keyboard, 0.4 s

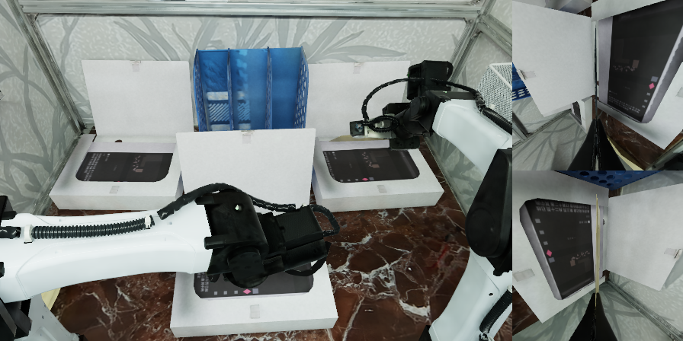R 322 518 613, -2 77 63, -4 -63 77, 1. L -23 513 315, -8 75 65, 4 66 -75, 1. Camera 707, 1 73 68, 100 -1 0

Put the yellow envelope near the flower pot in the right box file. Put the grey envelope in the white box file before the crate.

R> f1 w3 q1 x1 L> d4 f1 s1 e1 x1
